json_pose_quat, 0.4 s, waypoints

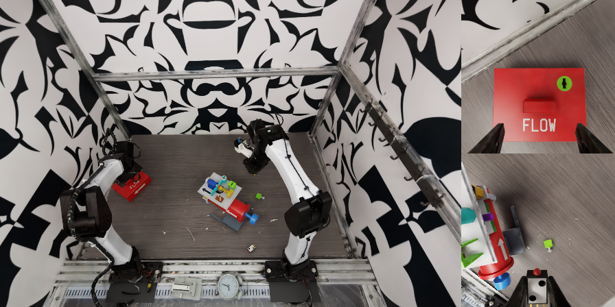R 328 -161 236, 15 18 -97, 69 -72 -2, 19. L 385 420 108, 27 41 -87, 84 -54 0, 71. Camera -133 -87 921, 62 1 -78, 0 -100 -2
{"right": {"position": [0.328, -0.161, 0.236], "rotation": [0.053, -0.922, -0.369, -0.105], "gripper": 0.019}, "left": {"position": [0.385, 0.420, 0.108], "rotation": [0.122, -0.849, -0.463, -0.224], "gripper": 0.071}}

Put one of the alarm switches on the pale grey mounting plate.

{"right": {"position": [0.243, -0.051, 0.272], "rotation": [0.065, -0.874, -0.468, -0.109], "gripper": 0.000}, "left": {"gripper": 0.072}}
